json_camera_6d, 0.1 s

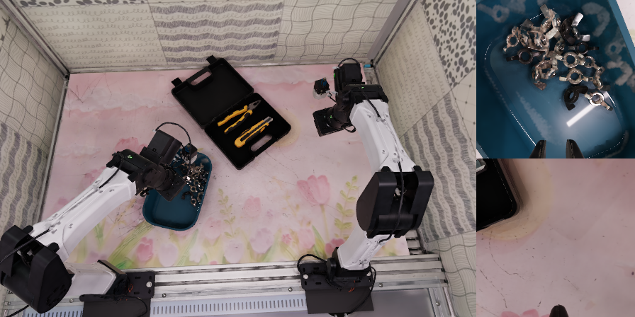R 251 -94 888, -8 15 99, 95 -27 12, 0. L -181 72 855, 12 20 97, 75 62 -23, 17. Camera 924, 0 -38 -92
{"right": {"position": [0.251, -0.094, 0.888], "rotation": [-0.289, -0.950, 0.120, 0.954, -0.275, 0.123], "gripper": 0.000}, "left": {"position": [-0.181, 0.072, 0.855], "rotation": [0.649, -0.757, 0.076, 0.750, 0.621, -0.227], "gripper": 0.017}}

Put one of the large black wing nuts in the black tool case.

{"right": {"position": [0.251, -0.093, 0.888], "rotation": [-0.289, -0.950, 0.121, 0.954, -0.275, 0.123], "gripper": 0.000}, "left": {"position": [-0.174, 0.077, 0.862], "rotation": [0.819, -0.572, 0.029, 0.553, 0.776, -0.304], "gripper": 0.017}}
